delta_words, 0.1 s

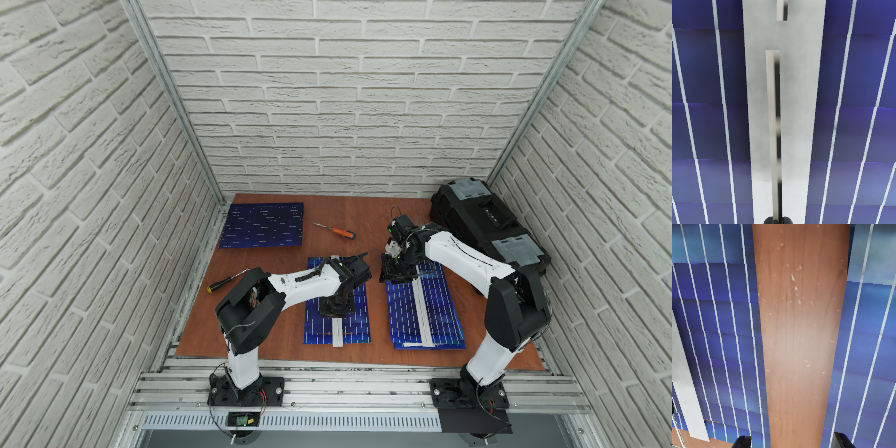R 168 768 409, -30 95 -2, 95 30 1, 39. L 7 837 326, -1 100 -1, 100 1 6, 3. Camera 878, 0 77 64, 100 0 0

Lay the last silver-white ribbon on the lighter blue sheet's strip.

R tipaway 0 open 1 L down 19 near 2 cw 2 close 3
